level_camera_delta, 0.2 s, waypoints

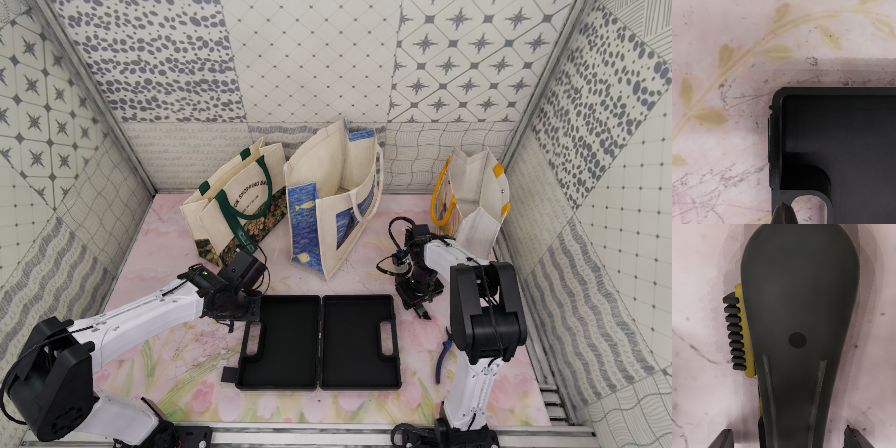R 204 870 441, 0 100 -1, 91 0 42, 55. L -227 798 386, -2 94 33, 100 2 -1, 0. Camera 885, -1 77 63, 100 1 0

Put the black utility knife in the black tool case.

R500499500501501499501 L508489521506501498501
